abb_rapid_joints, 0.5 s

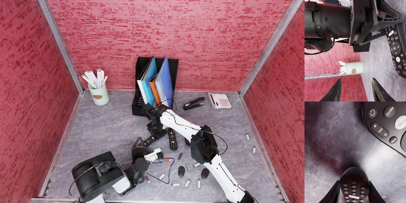R joints 43 148 135 -73 -2 95, 372 46 28, 3 5 -100, -79 -61 -6, 45. L joints -55 99 14 71 -54 79, 290 129 113, 99 -1 -13, -13 0 -99, 53. Camera -111 81 910, 65 -1 -76, -1 -100 1
T_ROB_R: MoveAbsJ [42.9,148.1,135.0,-73.2,-1.6,95.3], vmax, fine, tool0;
T_ROB_R: g_MoveTo 44.9;
T_ROB_L: MoveAbsJ [-55.2,98.5,13.9,71.4,-53.7,79.2], vmax, fine, tool0;
T_ROB_L: g_MoveTo 53.0;

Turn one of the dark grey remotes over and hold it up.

T_ROB_R: MoveAbsJ [29.5,118.5,101.2,-67.7,-11.6,63.1], vmax, fine, tool0;
T_ROB_R: g_MoveTo 0.0;
T_ROB_L: MoveAbsJ [-76.7,98.0,13.9,71.1,-53.7,79.1], vmax, fine, tool0;
T_ROB_L: g_MoveTo 54.0;
